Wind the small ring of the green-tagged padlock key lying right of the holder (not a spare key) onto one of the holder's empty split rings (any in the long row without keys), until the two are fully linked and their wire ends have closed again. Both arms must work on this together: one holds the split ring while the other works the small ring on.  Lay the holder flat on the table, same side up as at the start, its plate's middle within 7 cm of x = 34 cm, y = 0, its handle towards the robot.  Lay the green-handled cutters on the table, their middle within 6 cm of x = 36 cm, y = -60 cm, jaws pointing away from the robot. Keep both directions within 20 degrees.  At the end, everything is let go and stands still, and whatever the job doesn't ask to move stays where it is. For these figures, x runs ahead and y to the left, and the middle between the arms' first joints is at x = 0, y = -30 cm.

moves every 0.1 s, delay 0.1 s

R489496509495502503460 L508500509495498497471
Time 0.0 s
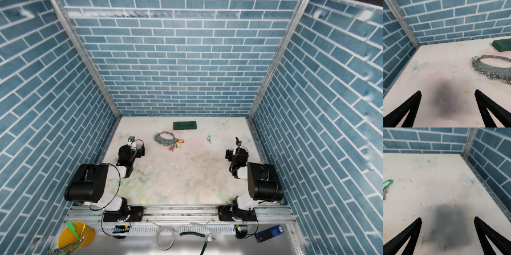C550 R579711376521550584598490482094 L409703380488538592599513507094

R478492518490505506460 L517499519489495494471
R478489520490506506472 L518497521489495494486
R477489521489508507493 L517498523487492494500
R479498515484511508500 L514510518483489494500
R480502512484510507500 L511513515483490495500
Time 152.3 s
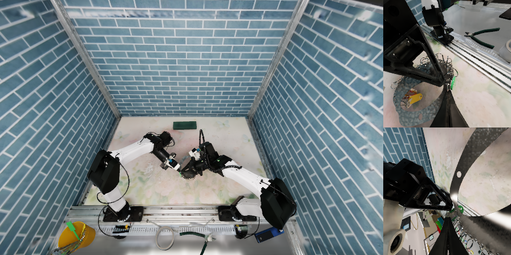C550 R490684327414551494551585490001 L486689328569558457437519425001

R498503503503502500499 L501503500
R498502503504502500499 L501503498
R498502503504502500499 L501503497
R499503503503502500499 L500503496
R499502503504502500499 L500503495
R499503503503502500499 L500503494
R499503503503502500499 L500503493
R499503503504503500499 L500503493
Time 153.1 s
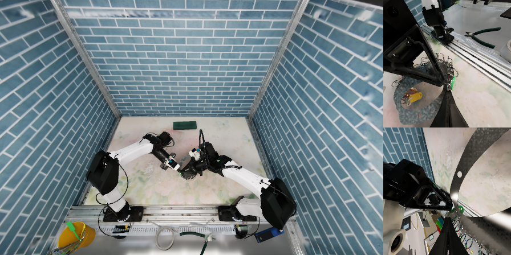C550 R490684327414551494551585490001 L485689327570558458437521425001

R499502504504503500499 L500503492
R499502504503503500499 L500503492498501502499
R499502504503503500499 L501503492498501502499
R500503505503503500499 L501503493498501502499
R500503505503503500499 L501503493498502502499
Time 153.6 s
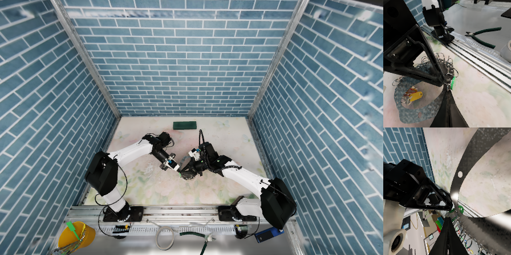C550 R489684327414551494551585490001 L485689327570558458438521424001

R500502505504503500499 L501503493498502502499
R500502505503503500499 L501503493498502502499
R500503505503503500499 L501503493498502502499
R500502505503503500499 L501503493498502502499
R500502505504503500499 L501503493498502502499
R500502505503503500499 L501503493498502502499
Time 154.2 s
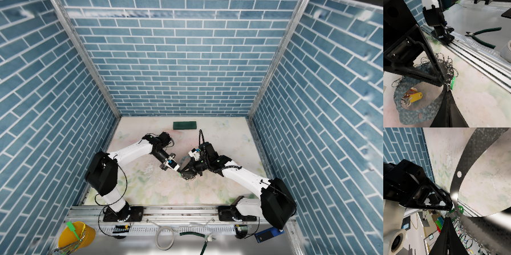C550 R489684327414551494551585490001 L485689327570558458438521424001

R500503505503503500499 L501503493498502502499
R500503505503503500499 L501503493498502502499
R500502505504503500499 L501503493498502502499
R500502505504503500499 L501502492498502502499
R500503505503503500499 L502501492498502502499
R500502505503503500499 L503501491498502502499
R500502505503503500499 L503500491498502502499
R500503505503503500499 L504499490498502502499
R500502505503503500499 L504498490498502502499
R500502505503503500499 L504498490499502502499
R500502505504503500499 L504498490
R500503505504503500499 L504499490
R500503505504503500499 L505499491
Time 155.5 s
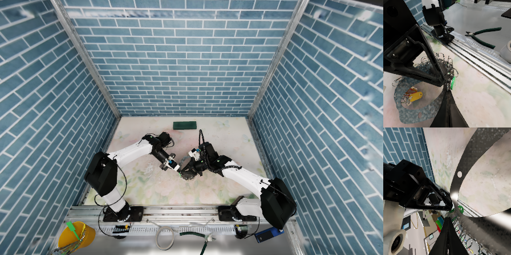C550 R489684327414551493551585490001 L485689327569559459438520424001

R500503505504503500499 L505499491
R500503506504504500499 L505499491
R500503506504503500499 L505499491
R500503506504503500499 L505499491
R500503506504503500499 L505499491
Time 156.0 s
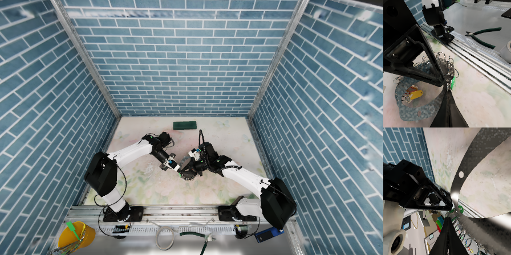C550 R489684327414551493551585490001 L485689327569559459438519424001

R500503506504503500499 L505499491
R500503506504503500499 L505499491
R500503506504503500499 L505499491
R500503506504503500499 L505499491
R500501503502502500499 L503499495
R500500502501501500499 L501500497
R500499500500500500499 L500500499
L500502499
L500503499
L501505500
L501507500
L501508500
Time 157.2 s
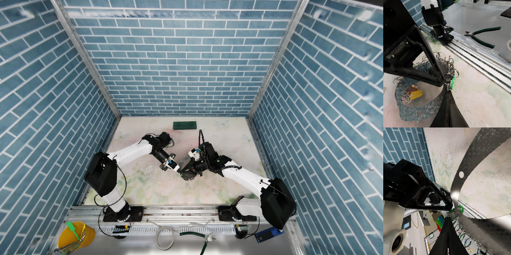C550 R489684326414550492551586490001 L485689327569559459437521425001

L501510500
L501510500497501501499
L501510500497501501499
L501510500498501501499
L500510500498501501499
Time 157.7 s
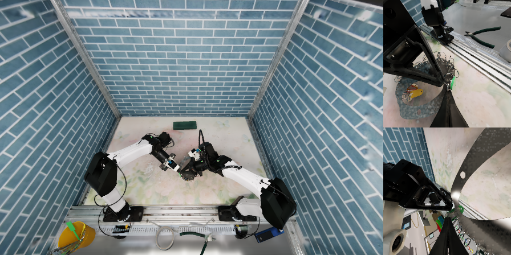C550 R489684326414550492551585490001 L485689327569559458437521425001

L500510500498501501499
L500510500498501502499
L500509500
R499498502 L499507500
R498497502 L498505500
R498496501 L498505500
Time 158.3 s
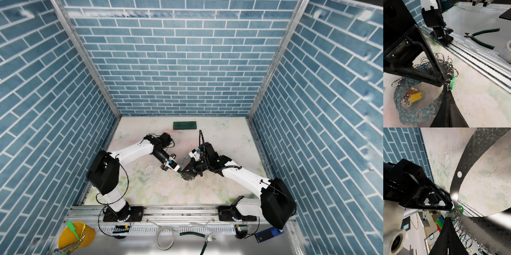C550 R490685326415552493553584489001 L486690326570557456437520425001

R498496501 L498505500
R498496501 L498504500
R498496501 L498504500
R498496501 L498504500
R498496501 L498504500
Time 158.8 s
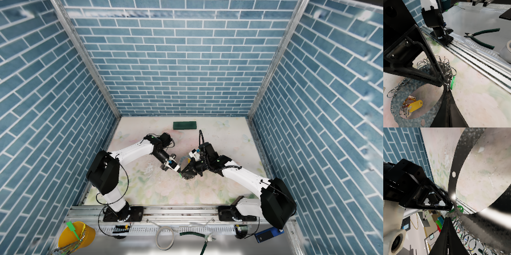C550 R490685326415552493553584489001 L486690326570557456437520425001

R498496501 L498504500
R498497501 L498504500
R498496501 L498504500
R498497501 L498504500
R498497501 L498504500
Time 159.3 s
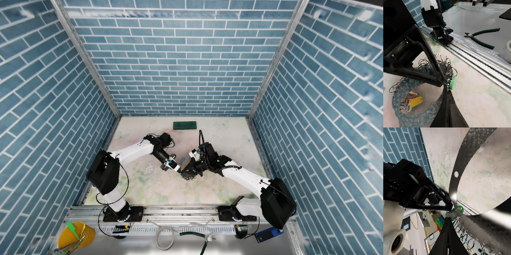C550 R490685326415552493553584489001 L486690326570557456437520425001

R498496501 L498504500
R498496501 L498504500
R498496501 L498504500
R498496501 L498504500
R498496501 L498504500
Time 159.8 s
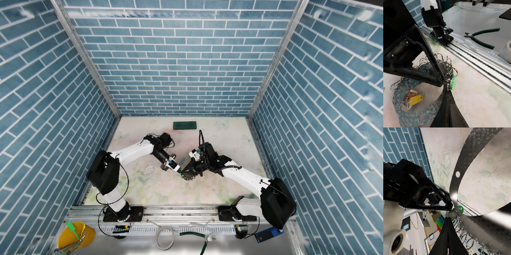C550 R490685326415552493553584489001 L486690326570557456437520425001

R498496501 L498504500
R498496501 L498504500
R498496501 L498504500
R498496501 L498504500
R498496501 L498504500
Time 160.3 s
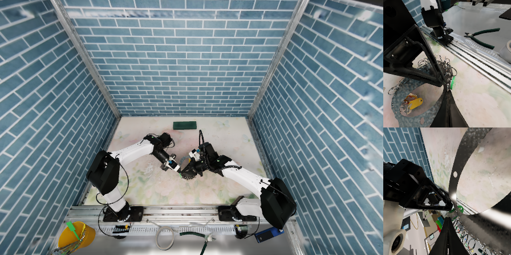C550 R490685326415552493553584489001 L486690326570557456437520425001

R498496501 L498504500
R498496501 L498504500
R498496501 L498504500
R498496501 L498504500
R498496501 L498504500
R498496501 L498504500
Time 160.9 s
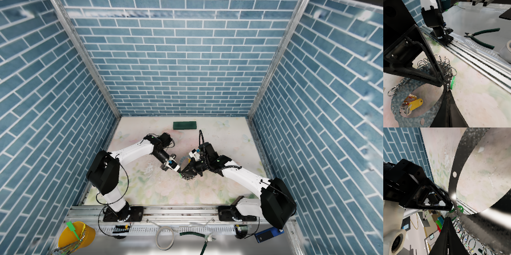C550 R490685326415552493553584489001 L486690326570557456437520425001

R498496501 L498504500
R498496501 L498504500
R498496501 L498504500
R498496501 L498504500
R498496501 L498504500
R498496501 L498504500
R498496501 L498504500
R498496501 L498504500
R498496501 L498504500
R498496501 L498503500
R498496501 L498503500
R498496501 L498504500
R498496501 L498504500
R498496501 L498503500
R498496501 L498504500
R498497501 L498503500
R498496501 L498503500
R498496501 L498503500
R498496501 L498504500
R498496501 L498503500
R498496501 L498504500
R498496501 L498504500
R498496501 L498504500
R498496501 L498503500
R498496501 L498503500
R498496501 L498504500
R498496503502500502499 L498503498499500502499
R498496505503501502499 L499503496
R499495507504502502499 L499503494498501502499
R499495508504502502499 L499502492498501502499
R499494510505503501499 L499502490497502502499
R499494512505503501499 L499502488497502502499
R499493514506504501499 L500501486496502502499
R499493515507504501499 L500501484495503502499
R499493515507504501499 L500501485495503501499
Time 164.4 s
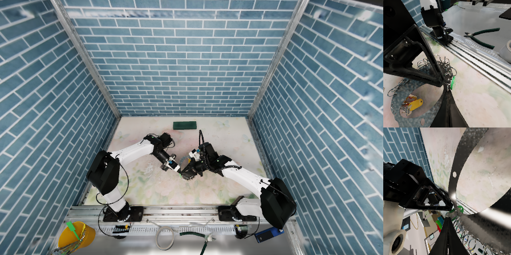C550 R490685326415552493553584488001 L486690326569557456437520425001

R499492515507504502499 L499501485495502501499
R499492516507504502499 L499501485495502501499
R498492516507504502499 L499501485495502501499
R498492516507504502499 L499500485495502501499
R498492516507505502499 L499500485495502501499
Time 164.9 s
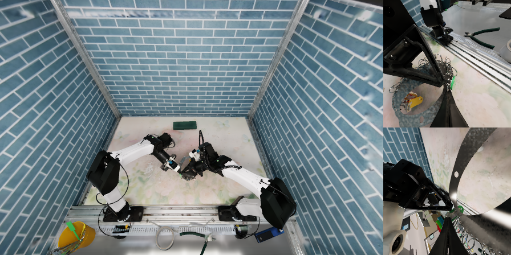C550 R490685326415552492553584488001 L486690326569558456437520425001

R498492515507504502499 L499500485495502501499
R499492516507504502499 L499500485495502501499
R498492516507504502499 L499500485495502501499
R498492516507504502499 L499500485495502501499
R498492516507504502499 L499500485495502501499
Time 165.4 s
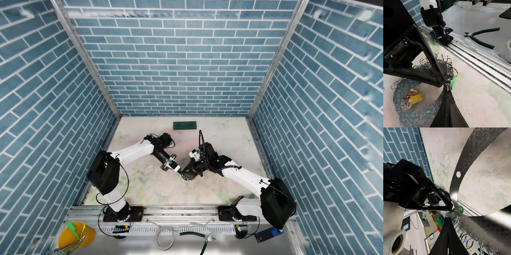C550 R490685326415552492553584488001 L486690326569558456437520425001

R498492516507504502499 L499500485495502501499
R498492516507504502499 L499500485495502501499
R498492515507504502499 L499500485495502501499
R498492515507504502499 L499500485495502501499
R499492516507505502499 L499500485495502501499
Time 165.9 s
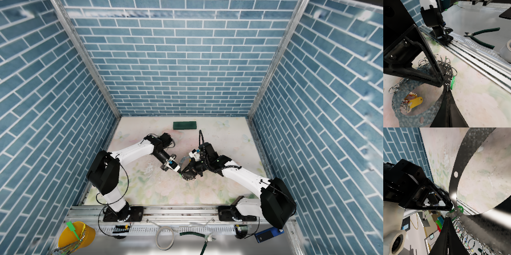C550 R490685326415553492553584488001 L486690326569558456437520425001

R498492516507504502499 L499500485495502501499
R498492515507504502499 L499500485495502501499
R499492516507504502499 L499500485495502501499
R498492516507504502499 L499500485495502501499
R498492515507504502499 L499500485495502501499
R498492516507505502499 L499500485495502501499
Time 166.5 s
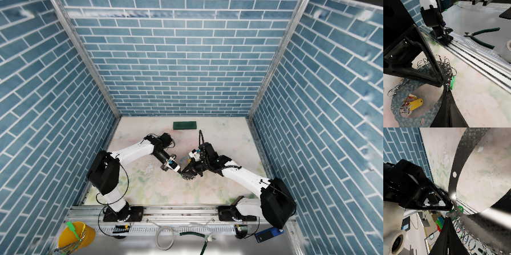C550 R490685326415553492553584488001 L486690326569558456437520425001

R498492516507504502499 L499500485495502501499
R498492516507504502499 L499500485495502501499
R498492516507504502499 L499500485495502501499
R498492515507504502499 L499500485495502501499
R498492516507505502499 L499500485495502501499
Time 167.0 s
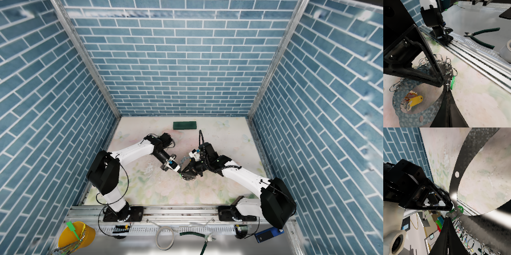C550 R490686326415553492553584488001 L486690326569558456437520425001

R498492516507504502499 L499500485495502501499
R499492516507504502499 L499500485495502501499
R498492516507504502499 L499500485495502501499
R498492516507504502499 L499500485495502501499
R498492516507505502499 L499500485495502501499
R498492516507504502499 L499500485495502501499
R498492516507504502499 L499500485495502501499
R498492516507504502499 L499500485495502501499
R499492516507505502499 L499500485495502501499
R498492516507504502499 L499500485495502501499
R498492516507504502499 L499500485495502501499
R498492516507504502499 L499500485495502501499
R498492515507504502499 L499500485495502501499
R498492516507504502499 L499500485495502501499
R498492516507504502499 L499500485495502501499
R498492516507504502499 L499500485495502501499
R498492515507504502499 L499500485495502501499
R498492516507504502499 L499500485495502501499
R499491516507505502499 L499500485495502501499
R498492516507504502499 L499500486495502501499
R498492516507504502499 L499500485495502501499
R498491516507504502499 L499500485495502501499
R498492516507504502499 L499500485495502501499
R498491516507504502499 L499500485495502501499
R498492516507504502499 L499500485495502501499
R498491516507504502499 L499500485495502501499
R498491515507504502499 L499500486495502501499
R498491515507504502499 L499500485495502501499
R498491516507504502499 L499500485495502501499
R499492516507504502499 L499500485495502501499
R499491516507504502499 L499500485495502501499
R498491516507504502499 L500499485495503501499
R498491516507504502499 L501499484495503500499
R498491516508504502499 L502498484495503500499
R497490516508504502499 L502497483495503499499
R497490516508504503499 L503497483495504499499
R497490516508504503499 L504496483494504499499
R497490516508504503499 L504496483494504499499
R497489517508504503499 L504496483494504499499
R496489517508504503499 L504496483495504499499
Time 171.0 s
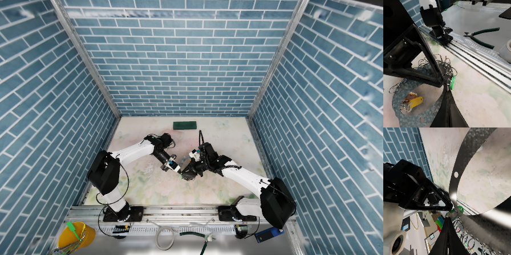C550 R490686326415553492553584488001 L486691326569558456436519425001

R496489517509504503499 L503496483495503499499
R496489517509504503499 L503495484495503499499
R496489517509504503499 L503495484495503499499
R496489517509504503499 L503495484495503498499
R496489517509504503499 L503496484495503499499
R496489517509504503499 L503495484495503499499
R496489517509504503499 L503495484495503498499
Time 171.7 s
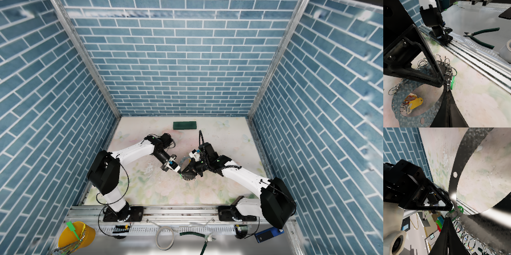C550 R490686326416553492554584488001 L486691326569558456436519425001

R496489517509504503499 L503496484495503499499
R496489517509504503499 L503495484495503498499
R496489517509504503499 L503495484495503498499
R500500500500500500499 L500500500500500500499
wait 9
R499499500 L501500500
R499498499500499501499 L501501502501500500499
R498496498 L501501503
R498496498500498502499 L502501504502500500499
R497494497500498503499 L502502505503500500499
R497493496500497503499 L502502506504500499499
R499497491497497501499 L502498509505499498499
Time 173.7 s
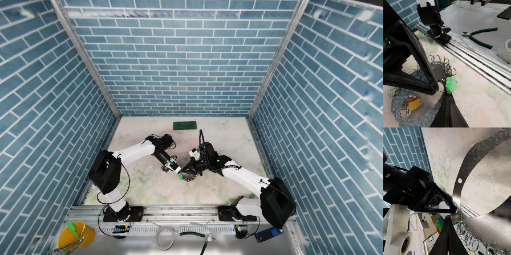C550 R489684330414551498551586492001 L486692323566559453434515427001

R501503482493495499499 L502497515506497496499
R503508476490494498499 L501496517506496496499
R504510473488493497499 L500496519506496496499
R504511472487493497499 L500496519506496496499
R505511472487493497499 L502496517506497496499
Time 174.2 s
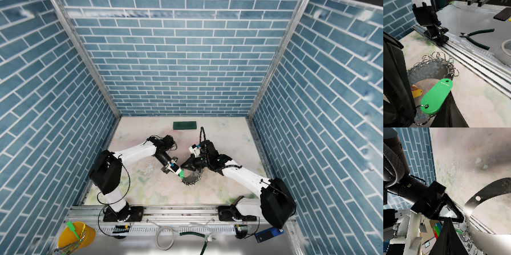C550 R488682332413549502549587496001 L487692323565559453433516427001

R505511474487493497499 L502497515506497496499
R505511475488494497499 L502497512505498497499
R505510478489495497499 L502497509505499497499
R504509483492496497499 L502496505503499498499
R504508491495499497499 L500497500
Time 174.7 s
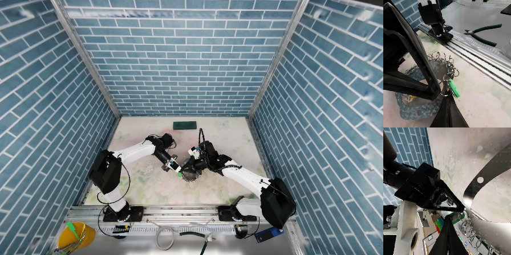C550 R489683327413549493550586491001 L487692327569559457436522426001

R503506496497500498499 L499497498
R502504500 L499497498
R501501501 L499497498
R500500502 L499498498
R500500502 L499499498
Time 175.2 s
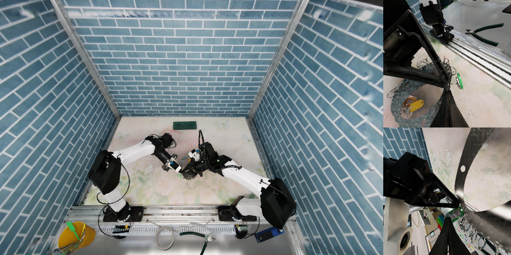C550 R490684325414551490551585489001 L487692327569559458436522426001

R500500503 L499499498
R500500503
R500500503
R500500502
R500500502
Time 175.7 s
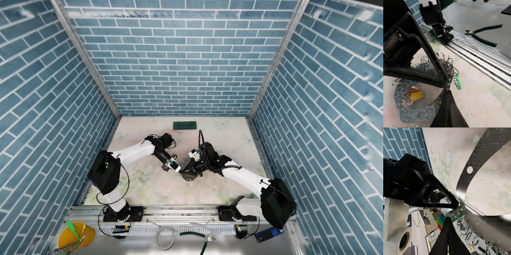C550 R490684325414551490551585489001 L487692327569559457436521426001

R500500502
R500500502
R500500502
R500500502
R500500502
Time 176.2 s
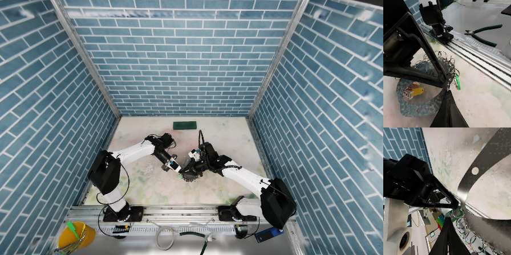C550 R490684325414551491551585489001 L487692327569559457436521426001

hold
hold
hold
hold
hold
